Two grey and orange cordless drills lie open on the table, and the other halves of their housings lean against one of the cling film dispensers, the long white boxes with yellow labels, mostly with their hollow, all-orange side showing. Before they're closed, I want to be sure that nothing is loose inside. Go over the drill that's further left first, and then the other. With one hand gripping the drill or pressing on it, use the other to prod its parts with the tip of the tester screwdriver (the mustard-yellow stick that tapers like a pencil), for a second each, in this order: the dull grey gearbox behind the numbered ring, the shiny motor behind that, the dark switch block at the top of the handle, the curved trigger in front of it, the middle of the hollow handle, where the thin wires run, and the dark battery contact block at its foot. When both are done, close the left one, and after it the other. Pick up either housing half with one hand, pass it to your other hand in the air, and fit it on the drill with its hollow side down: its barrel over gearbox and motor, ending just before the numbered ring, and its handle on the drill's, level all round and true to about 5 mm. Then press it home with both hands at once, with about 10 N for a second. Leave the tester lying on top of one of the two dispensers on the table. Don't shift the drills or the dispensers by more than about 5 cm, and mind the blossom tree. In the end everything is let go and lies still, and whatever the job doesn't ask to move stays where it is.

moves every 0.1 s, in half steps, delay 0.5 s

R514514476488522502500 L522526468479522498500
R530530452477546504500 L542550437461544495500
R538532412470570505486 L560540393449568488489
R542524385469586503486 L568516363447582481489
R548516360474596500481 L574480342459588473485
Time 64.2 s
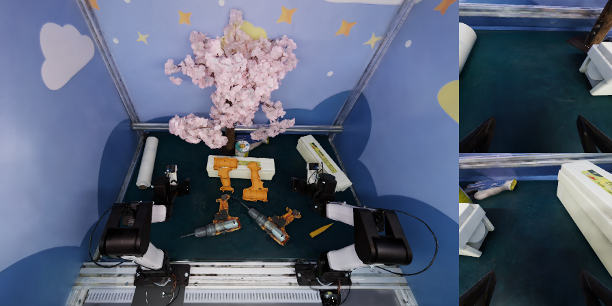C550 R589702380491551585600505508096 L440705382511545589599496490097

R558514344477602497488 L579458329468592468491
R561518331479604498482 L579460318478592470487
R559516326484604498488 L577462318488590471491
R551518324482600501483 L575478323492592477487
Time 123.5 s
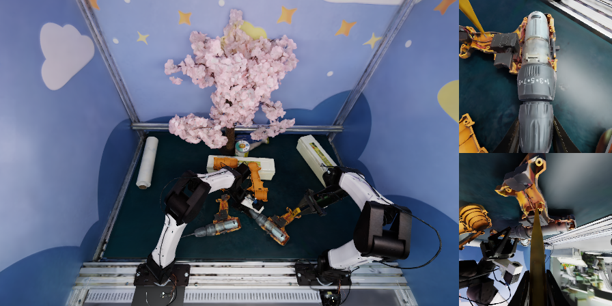C550 R568692332429569485530510405017 L528716340557571458433509426036

R509520506500498494490
R507518505
R506514507501500496490
R506512507
R504510506
R503508508503500499490
R501500507
R500494504502500501490
R499482502
R501470498500498500490
R510456506
R522446515506496500490
R544464530509496499490
R558488538507496499490
R549508533503498499490
R536514523503500499490
R517506511
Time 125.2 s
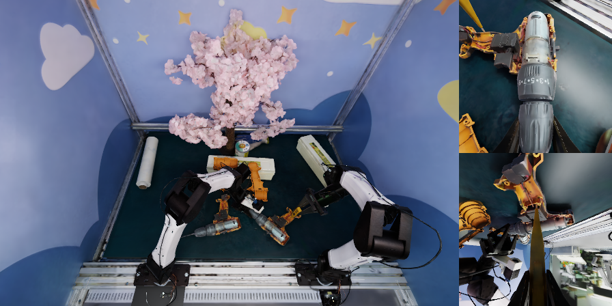C550 R568688332429569484531509405017 L528716340557571458433509426036

R509500510
R505498509
R505498509
R505498509
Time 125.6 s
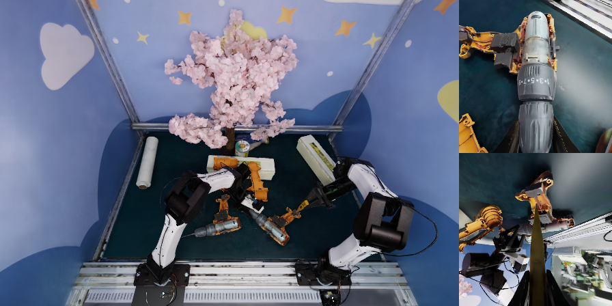C550 R576687337429569486529511405017 L528716340557571458433509426036

R505498509
R505498509
R504498506
hold
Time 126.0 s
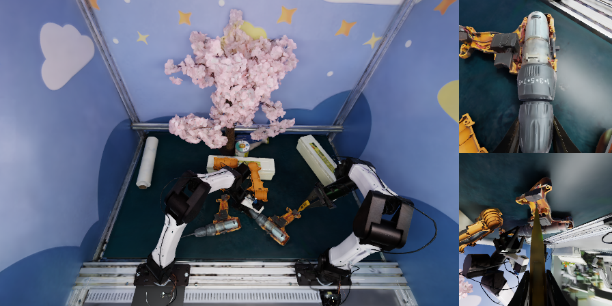C550 R577688338429569486529511405017 L528716340557571458433509426036

hold
hold
hold
R501506503
R501512503
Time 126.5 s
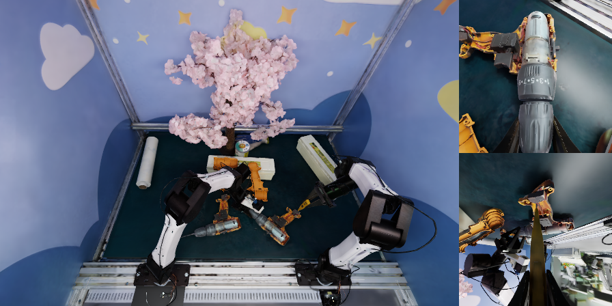C550 R577687339429569487530512405017 L528716340557571458433509426036

R501516503
R502518501
R503520499499498497490
R504522495
R502520494
R500518494497498497490
R500516494
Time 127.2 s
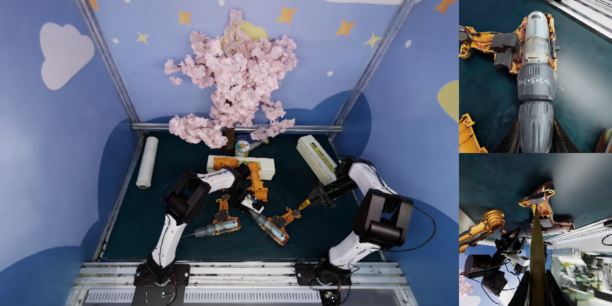C550 R578688339429569487530512405017 L528716340557571458433509426036

R500516494
R499516493
R499514493
R499514493
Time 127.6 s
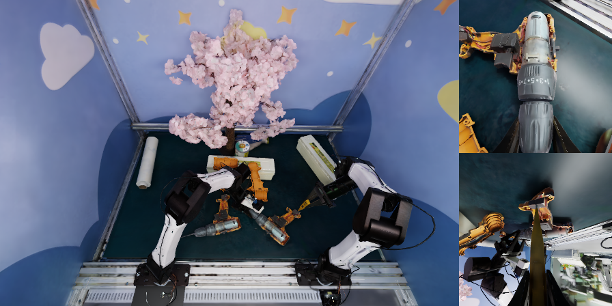C550 R578690339430570486531512406017 L528716340557571458433509426036

R499514493
R499514493
R499514493
R499514493
R500514496
R500514496
R500512496
R500512496
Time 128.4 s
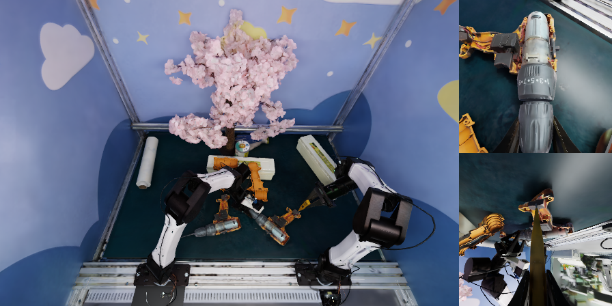C550 R579690339430570486530512405017 L528716340557571458433509426036

R500512496
R500512496
R500512496
R500512496
R500512496
R499500497498500499490
R498488499499500502490
R493486497
R489484496502500501490
R491488496
R491492496
R491496496
R493500495503498499490
R493504495
R495508496499498497490
R495510496
R495512496
R495512496
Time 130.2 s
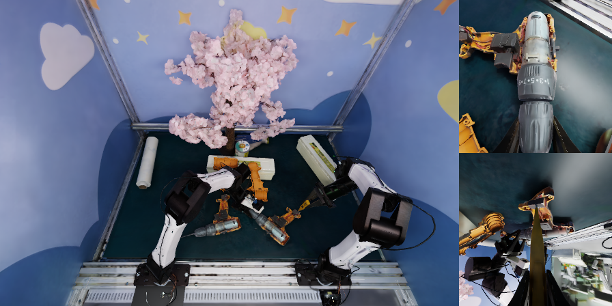C550 R578690339429569487529512405017 L528716340557571458433509426036

R497514497
R497512497
R497512497498496495490
R497512497498496495490
R499512497498496495490
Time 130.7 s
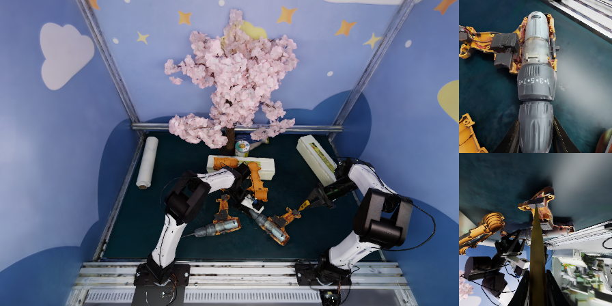C550 R578690339428569487529513405017 L528716340557571458433509426036

R499512497498496495490
R499512497498496495490
R499512497498496495490
R499512497500496496490
R499512497
R499512497
R499512497
R501512498
R501512498
R501512498498498495490
R501512498498498495490
R499506497
R497502497499498497490
R495496496
R495488496498500499490
R494478493 L500498500500500500523
R495468491496500500490 L500498500501500498523
R497454492499498497490 L496500500501500503518
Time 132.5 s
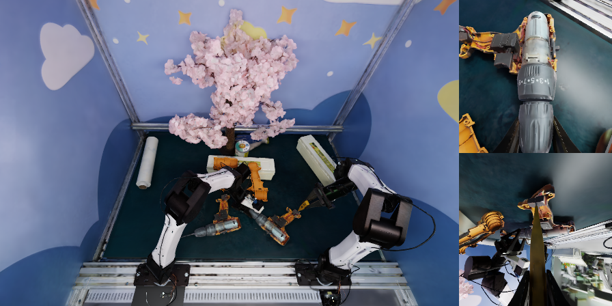C550 R577690339428568487529512405017 L528716340557571458433509426036

R498442495503496497490 L487512499501500509500
R507450514517486494490 L475512498499502513507
R515462527529474492490 L464506498497502514505
R530474555544458487490 L452488513497500514508
R541484575552448484490 L440472532497494514505
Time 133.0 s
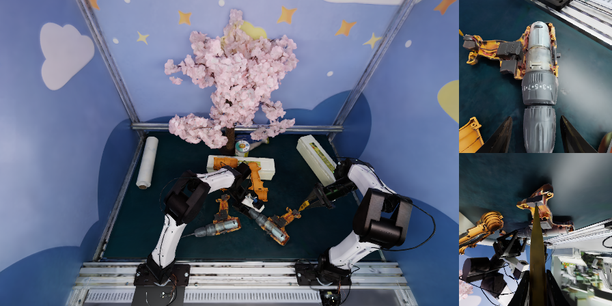C550 R578690338428568486530511405017 L530713340560568457433512426058

R551490594558442480490 L447472546499476514500
R556490602563440478490 L459482544500462517500
R560484613569442474490 L459490533494440519500
R563480618573444469490 L452502534489424522500
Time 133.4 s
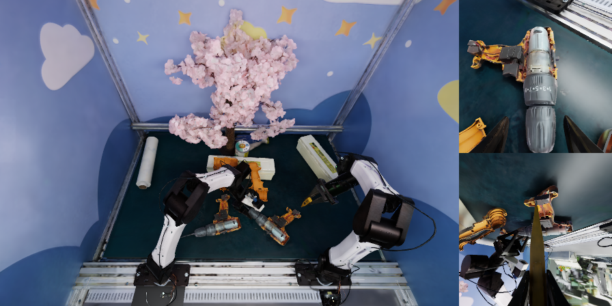C550 R579686341431572487534516407017 L530712340560567457432513428065

R569472624576450466490 L441506539485410522500
R574464633580454461490 L439504555486402518500
R576468643583454460490 L438506559488398514500
R578474650584454458490 L439510560489396511500
